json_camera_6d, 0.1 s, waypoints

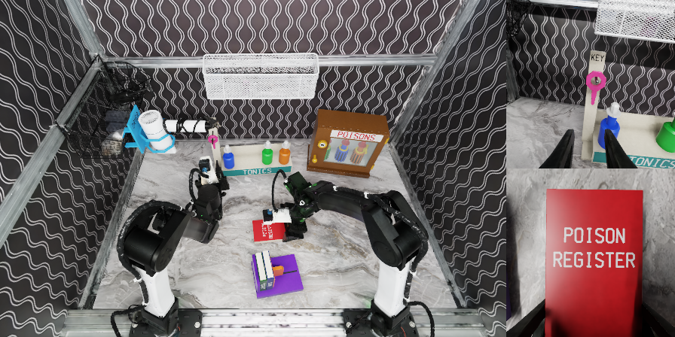R 107 211 933, -39 61 69, -11 -78 62, 80. L -140 -11 911, -10 -80 59, 99 -15 -3, 32. Camera 888, -1 -62 -78
{"right": {"position": [0.107, 0.211, 0.933], "rotation": [-0.915, -0.168, -0.365, -0.105, -0.777, 0.621], "gripper": 0.080}, "left": {"position": [-0.140, -0.011, 0.911], "rotation": [-0.110, -0.582, -0.806, 0.989, -0.149, -0.028], "gripper": 0.032}}

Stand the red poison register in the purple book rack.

{"right": {"position": [0.103, 0.177, 0.892], "rotation": [-0.906, -0.090, -0.414, -0.079, -0.924, 0.374], "gripper": 0.066}, "left": {"position": [-0.137, -0.004, 0.918], "rotation": [-0.363, -0.687, -0.630, 0.929, -0.317, -0.189], "gripper": 0.032}}
